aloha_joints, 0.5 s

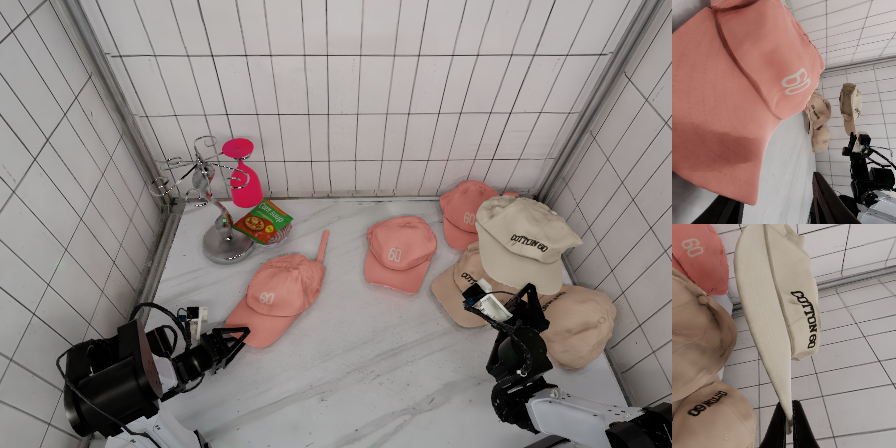R joints 19 71 8 67 50 -82, 307 -332 200, 86 -51 5, -14 -14 98, 4. L joints 29 101 19 26 74 -23, 278 271 56, 59 -78 -22, -3 -30 95, 46. Camera -96 61 903, 64 0 -77, -1 -100 0
[0.505, 1.759, 0.334, 0.448, 1.295, -0.404, 0.49, 0.337, 1.235, 0.145, 1.171, 0.875, -1.438, 0.04]

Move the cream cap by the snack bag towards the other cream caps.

[0.485, 1.738, 0.393, 0.192, 1.172, -0.446, 0.50, 0.337, 1.235, 0.145, 1.179, 0.876, -1.439, 0.00]
